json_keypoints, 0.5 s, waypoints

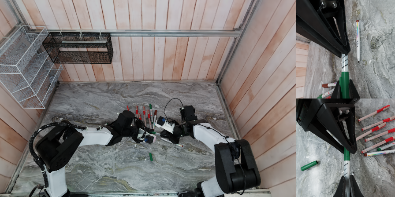R 288 -145 83, 21 67 -71, 95 -31 -1, 9. L 309 -87 75, 23 -83 -50, -67 23 -70, 13. Camera -129 -61 878, 64 -1 -77, -2 -100 0
{"right": {"points": [262.3, -226.1, 168.1, 274.1, -140.9, 83.2, 301.3, -149.9, 82.8]}, "left": {"points": [280.8, 13.0, 135.5, 297.8, -83.2, 63.9, 319.9, -90.8, 86.8]}}

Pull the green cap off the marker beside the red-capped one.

{"right": {"points": [262.1, -228.5, 167.0, 277.4, -145.8, 80.9, 296.3, -152.0, 80.6]}, "left": {"points": [290.4, 49.6, 135.9, 313.7, -45.7, 66.2, 327.4, -50.4, 80.1]}}
